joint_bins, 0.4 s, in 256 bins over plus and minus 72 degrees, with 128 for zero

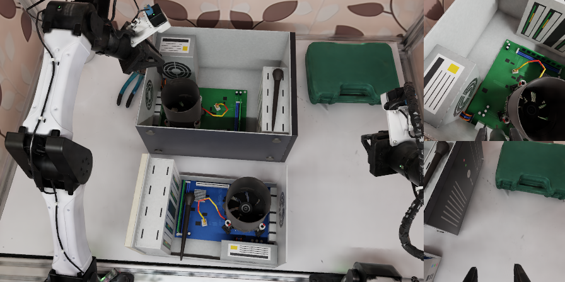R joints -4 55 65 -57 -9 -10, 267 -297 258, 68 12 -72, 17 -99 -1, 29. L joints -8 133 145 -81 38 52, 493 145 222, 22 -64 -74, -92 -38 5, 17. Camera -3 1 857, 41 2 -91, 0 -100 -2

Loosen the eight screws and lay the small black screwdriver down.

128 128 128 128 128 128 80 128 126 121 132 129 129 0
